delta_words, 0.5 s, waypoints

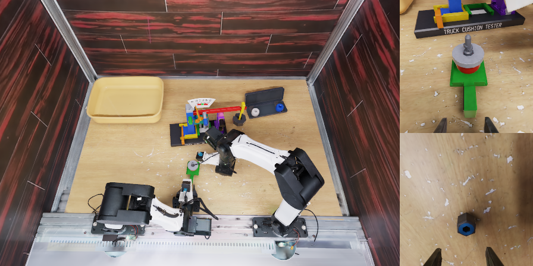R 92 924 348, 1 100 0, 26 0 97, 41. L -53 948 280, 8 39 92, 100 0 -9, 35. Camera 981, -1 87 49, 100 1 0

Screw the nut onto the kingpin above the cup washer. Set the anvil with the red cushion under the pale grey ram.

R left 2 down 28 away 4 cw 1 close 1 L right 7 down 6 away 16 tipright 1 close 1
